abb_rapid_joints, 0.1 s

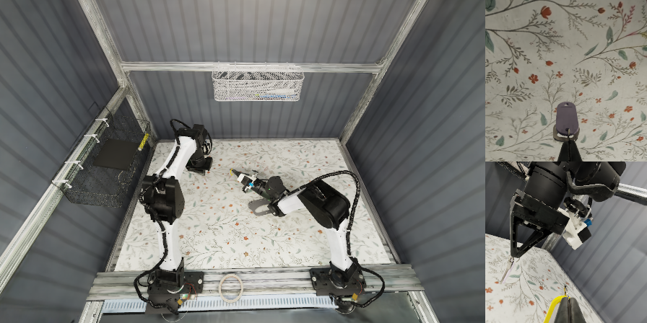R joints 39 123 55 79 -19 -31, 383 79 182, 52 83 18, 64 -52 56, 2. L joints -10 119 114 -82 3 1, 406 225 144, 4 -6 -100, -19 -98 5, 2. Camera -119 67 876, 63 -2 -78, -3 -100 1
T_ROB_R: MoveAbsJ [39.5,122.9,55.1,78.7,-18.6,-31.4], vmax, fine, tool0;
T_ROB_R: g_MoveTo 1.8;
T_ROB_L: MoveAbsJ [-9.9,119.3,114.5,-81.7,3.1,1.2], vmax, fine, tool0;
T_ROB_L: g_MoveTo 1.6;

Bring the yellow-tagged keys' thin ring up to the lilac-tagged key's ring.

T_ROB_R: MoveAbsJ [40.6,130.0,63.0,79.1,-21.2,-46.1], vmax, fine, tool0;
T_ROB_R: g_MoveTo 0.0;
T_ROB_L: MoveAbsJ [-9.8,119.7,115.8,-81.4,3.8,1.7], vmax, fine, tool0;
T_ROB_L: g_MoveTo 0.0;
